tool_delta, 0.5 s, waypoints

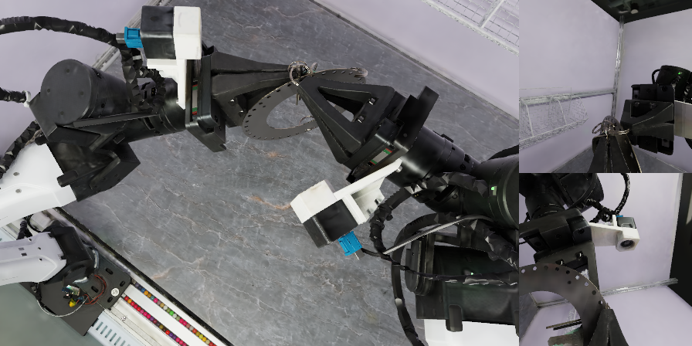R 49 319 168, -82 -11 55, 17 -98 5, 2. L 23 335 190, 94 -33 7, 5 -9 -99, 2. Camera 769, 0 96 27, 100 0 0

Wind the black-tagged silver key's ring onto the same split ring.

R499500500500499501498 L499499500492522498498
